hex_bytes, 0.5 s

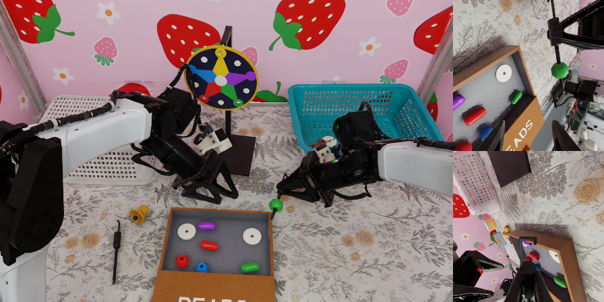R 122 602 463, -76 61 19, 52 77 -37, 14. L -8 572 422, 70 67 -25, 61 -74 -28, 50. Camera 714, 0 73 69, 100 0 0

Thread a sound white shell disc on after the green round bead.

89C98C57A7FF8117CDFFF8278488D4A2A78AA15755
